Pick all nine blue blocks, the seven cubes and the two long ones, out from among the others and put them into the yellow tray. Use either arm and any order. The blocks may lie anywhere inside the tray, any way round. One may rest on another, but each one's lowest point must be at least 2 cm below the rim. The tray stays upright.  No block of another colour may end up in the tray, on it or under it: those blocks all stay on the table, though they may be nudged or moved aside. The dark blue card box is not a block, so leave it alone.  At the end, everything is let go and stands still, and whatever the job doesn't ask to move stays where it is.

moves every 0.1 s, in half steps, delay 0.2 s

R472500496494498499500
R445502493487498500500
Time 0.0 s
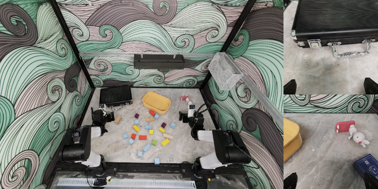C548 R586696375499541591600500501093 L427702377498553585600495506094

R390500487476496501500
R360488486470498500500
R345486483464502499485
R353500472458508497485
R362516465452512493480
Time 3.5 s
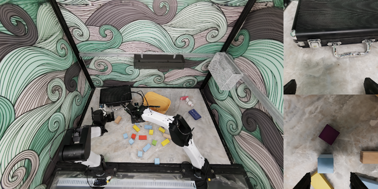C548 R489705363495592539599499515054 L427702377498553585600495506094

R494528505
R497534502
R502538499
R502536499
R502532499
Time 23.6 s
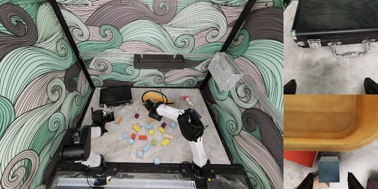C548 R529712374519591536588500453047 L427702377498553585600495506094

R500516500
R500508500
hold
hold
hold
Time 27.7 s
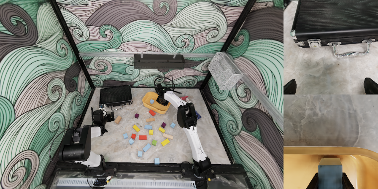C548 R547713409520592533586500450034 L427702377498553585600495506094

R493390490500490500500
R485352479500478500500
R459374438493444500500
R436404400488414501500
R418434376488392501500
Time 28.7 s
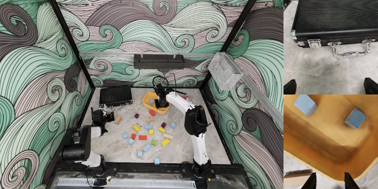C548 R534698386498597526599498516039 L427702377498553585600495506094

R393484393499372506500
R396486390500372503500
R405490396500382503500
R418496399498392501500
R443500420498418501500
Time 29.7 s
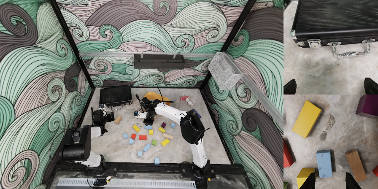C548 R507704356482598505520499598042 L427702377498553585600495506094

R491494482495494504500
R490492483495496504500
R491492484
R493492488
R497492492
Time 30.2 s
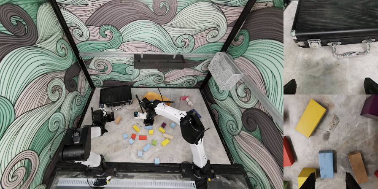C548 R507705355481598503517500599042 L427702377498553585600495506094

R500494497
R503492500
R501492502
R501492502
R500492503
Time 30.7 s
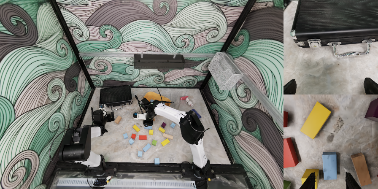C548 R506705354481598502516501599042 L427702377498553585600495506094

R500494503
R500494503
R498492504
R500494503
R500494503
R500496503
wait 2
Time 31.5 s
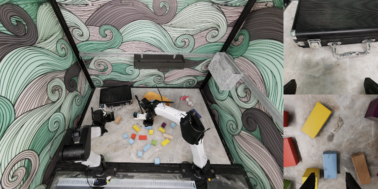C548 R506704353480598502516501599042 L427702377498553585600495506094

hold
R497524500502498499511
R493542500502496499511
R493546498500496497506
R495554496
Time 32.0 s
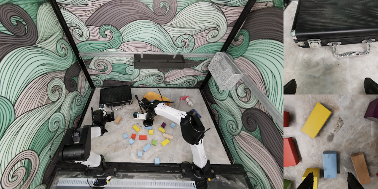C548 R506704354480598502516501599049 L427702377498553585600495506094

R496560498
R500568497
R500566497
R502564499
R500560497
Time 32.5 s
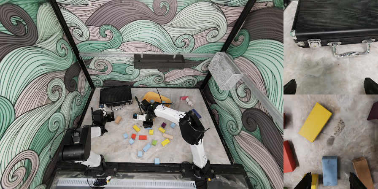C548 R505708354479598503515500599052 L427702377498553585600495506094

R502560496
R504560495496498495500
R504560495496498495500
R504554495496498495500
R504546495496498495500
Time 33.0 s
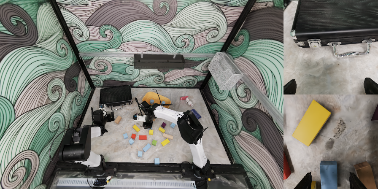C548 R505712354478598504515500599052 L427702377498553585600495506094

R505542494495498494500
R505540494495498494500
R505540494495498494500
R505540494495498494500
R507536492495498494500
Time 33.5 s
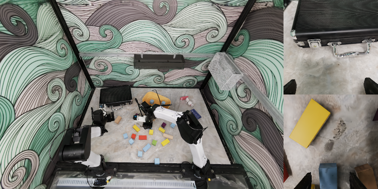C548 R505714354478597504515499599052 L427702377498553585600495506094

R505522494
R500508497
hold
hold
hold
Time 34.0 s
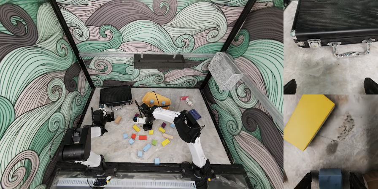C548 R505718353481598501514501599052 L427702377498553585600495506094

hold
hold
R500498500500500500460
R500498500500500500460
R501472502500502500467
R504446505501502502473
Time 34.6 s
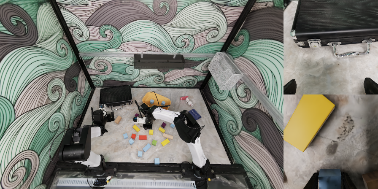C548 R505718353481598502514501599031 L427702377498553585600495506094

R515404541500510507473
R528366579504516515473
R545356618507524522490
R566370636506530525490
R573398635505530526490
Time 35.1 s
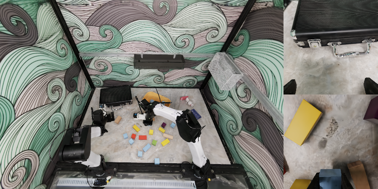C548 R506708360478598504518500598027 L427702377498553585600495506094

R568424632500528527490
R563466635500528527490
R562490638500528527490
R553540615499526526490
R541576596502522523490
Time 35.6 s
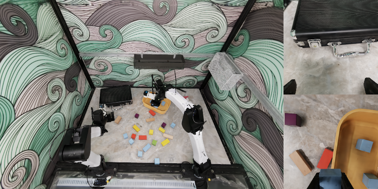C548 R521691393466592519540496591027 L427702377498553585600495506094

R517586557501514519490
R500580537504506515490
R489554526505502514490
R487532522508502514490
R488516521508502511490
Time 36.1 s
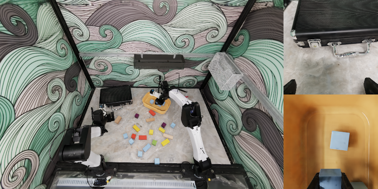C548 R530708406462590521551501586027 L427702377498553585600495506094

R490510517507502510490
R492500516504502509490
R493498510503502508490
R496498508502502509490
R495498506500502507490
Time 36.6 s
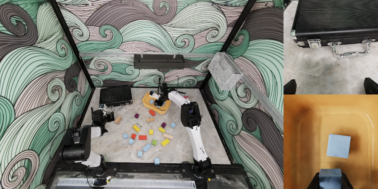C548 R529713408461589524551500586027 L427702377498553585600495506094

R495496506500502507490
R496496505500502507490
R496496505500502507490
R495498504
hold
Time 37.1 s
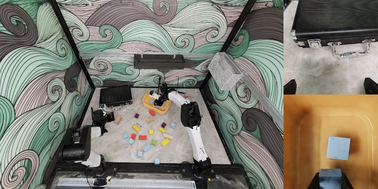C548 R528713408459588524551500586027 L427702377498553585600495506094

hold
hold
R502502499
hold
hold
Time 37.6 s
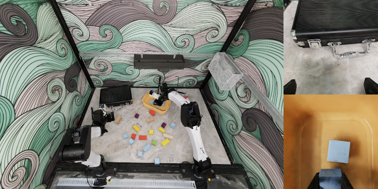C548 R527712408457587524551501586027 L427702377498553585600495506094

R502500499499500498514
R502500499499500498510
R502474499499500498509
R502448499
R498394487502494499500
R494352475502490499500
R487350425500474497500
